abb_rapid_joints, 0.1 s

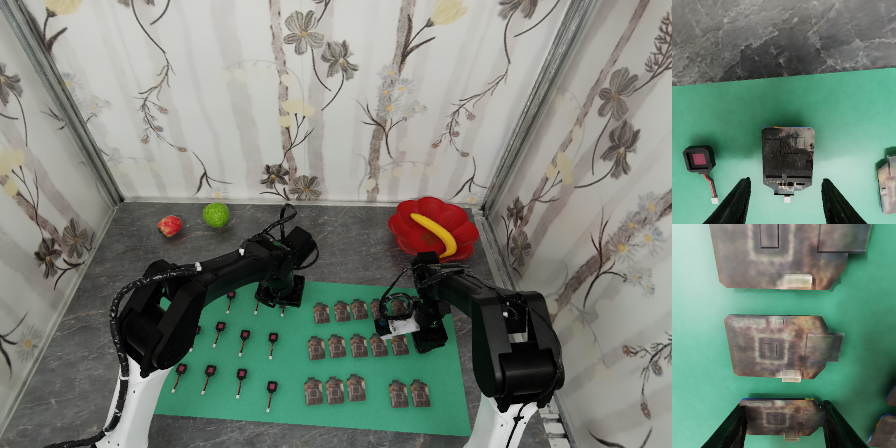R joints 7 109 67 -50 0 -91, 316 -260 18, -4 -1 -100, 99 15 -4, 51. L joints -33 127 97 -51 -5 -27, 398 72 35, 20 1 -98, -10 -99 -3, 53. Camera -99 -41 874, 67 -1 -74, 3 -100 4
T_ROB_R: MoveAbsJ [7.2,108.9,66.9,-49.7,0.2,-90.8], vmax, fine, tool0;
T_ROB_R: g_MoveTo 51.2;
T_ROB_L: MoveAbsJ [-32.8,126.6,96.9,-50.6,-5.5,-27.3], vmax, fine, tool0;
T_ROB_L: g_MoveTo 52.7;

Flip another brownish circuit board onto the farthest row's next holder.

T_ROB_R: MoveAbsJ [6.4,104.0,70.6,-55.6,-1.9,-88.7], vmax, fine, tool0;
T_ROB_R: g_MoveTo 40.2;
T_ROB_L: MoveAbsJ [-32.1,121.6,97.2,-52.2,-3.4,-25.5], vmax, fine, tool0;
T_ROB_L: g_MoveTo 52.8;
